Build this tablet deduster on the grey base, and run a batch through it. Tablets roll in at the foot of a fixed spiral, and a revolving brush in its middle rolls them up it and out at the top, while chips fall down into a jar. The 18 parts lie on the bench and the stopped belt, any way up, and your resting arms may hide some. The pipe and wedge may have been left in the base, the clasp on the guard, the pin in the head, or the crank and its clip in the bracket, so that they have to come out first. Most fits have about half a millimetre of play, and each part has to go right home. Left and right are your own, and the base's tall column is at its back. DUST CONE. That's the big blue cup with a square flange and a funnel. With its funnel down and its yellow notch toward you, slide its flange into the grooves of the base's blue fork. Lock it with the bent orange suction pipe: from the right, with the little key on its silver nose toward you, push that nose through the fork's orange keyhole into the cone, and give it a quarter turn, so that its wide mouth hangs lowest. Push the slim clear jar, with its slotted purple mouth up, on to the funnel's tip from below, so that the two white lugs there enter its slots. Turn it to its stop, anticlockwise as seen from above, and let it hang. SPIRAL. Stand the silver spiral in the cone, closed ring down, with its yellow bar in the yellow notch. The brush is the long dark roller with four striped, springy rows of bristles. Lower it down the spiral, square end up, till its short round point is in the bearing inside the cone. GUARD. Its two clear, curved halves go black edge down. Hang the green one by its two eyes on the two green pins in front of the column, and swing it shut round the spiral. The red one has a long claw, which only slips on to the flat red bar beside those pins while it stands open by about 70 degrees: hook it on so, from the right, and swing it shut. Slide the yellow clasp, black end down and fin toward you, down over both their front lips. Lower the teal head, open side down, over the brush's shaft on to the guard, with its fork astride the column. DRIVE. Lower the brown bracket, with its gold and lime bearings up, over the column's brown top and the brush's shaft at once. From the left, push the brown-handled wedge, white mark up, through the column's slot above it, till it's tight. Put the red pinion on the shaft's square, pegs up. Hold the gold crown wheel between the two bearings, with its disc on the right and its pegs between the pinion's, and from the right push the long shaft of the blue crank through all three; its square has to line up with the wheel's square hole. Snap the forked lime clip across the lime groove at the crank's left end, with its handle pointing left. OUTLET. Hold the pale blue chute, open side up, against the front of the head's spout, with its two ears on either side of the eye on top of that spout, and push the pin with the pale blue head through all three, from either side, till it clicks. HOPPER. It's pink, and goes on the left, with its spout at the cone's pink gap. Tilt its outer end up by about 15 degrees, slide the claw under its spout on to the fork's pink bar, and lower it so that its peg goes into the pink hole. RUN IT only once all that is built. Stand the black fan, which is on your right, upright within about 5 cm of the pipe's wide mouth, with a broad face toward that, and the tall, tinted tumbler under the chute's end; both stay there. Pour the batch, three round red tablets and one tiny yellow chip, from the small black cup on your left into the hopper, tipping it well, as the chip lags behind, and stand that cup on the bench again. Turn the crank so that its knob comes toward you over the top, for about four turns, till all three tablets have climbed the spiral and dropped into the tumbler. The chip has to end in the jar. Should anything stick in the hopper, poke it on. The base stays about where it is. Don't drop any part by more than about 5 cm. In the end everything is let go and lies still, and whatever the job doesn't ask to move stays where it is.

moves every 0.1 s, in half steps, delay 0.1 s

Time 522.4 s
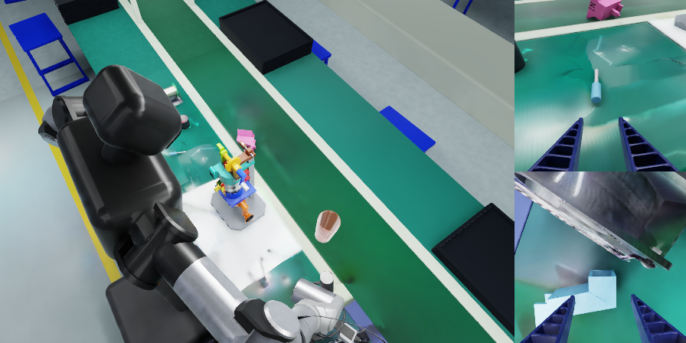C558 R549793281522596486446500416057e502674263 L393801458591534524525501403038e340712425

L510504508
L508506508
L508506508
L509506506
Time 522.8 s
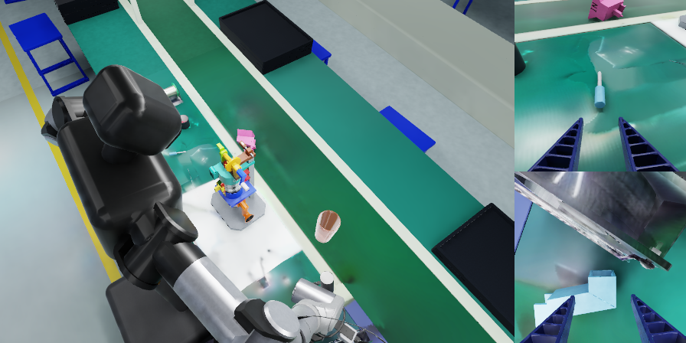C558 R549793281522596486446500416057e502674263 L395802460591534524526501403038e341713425

L507504504
L504504501
hold
hold
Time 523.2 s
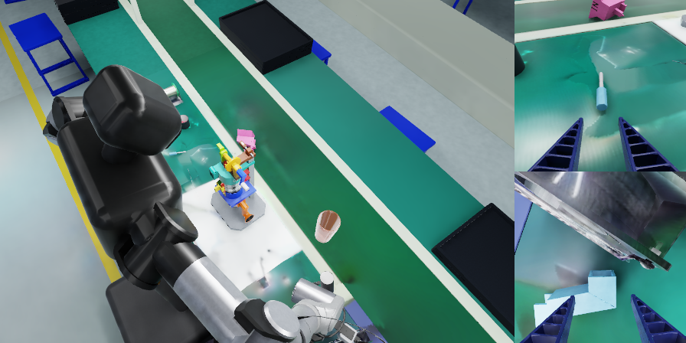C558 R549793281522596486446500416057e502674264 L396803460591534524526501403038e342714426

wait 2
R504516499
R505528497
R503530495
R502524492
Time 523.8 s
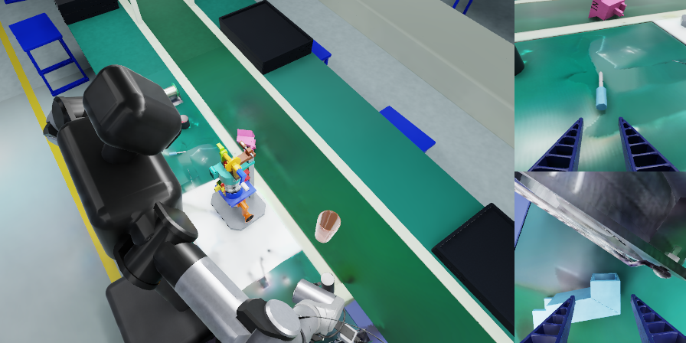C558 R550798281522596486446500416057e502677265 L396803460591534524526501403038e342714426

R503518495
R501514494
R501514496
R499514496
